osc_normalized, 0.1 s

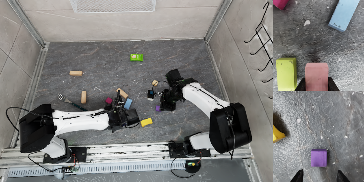R 226 -188 56, 4 32 -95, 98 -18 -2, 48. L 149 39 44, 34 1 -94, 0 -100 -1, 29. Camera -108 -29 862, 47 -3 -88, -4 -100 1

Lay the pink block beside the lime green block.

[0.000, 0.000, 0.000, 0.000, 0.000, 0.000, -0.04, -0.003, 0.009, -0.032, 0.005, 0.002, 0.001, 0.61]
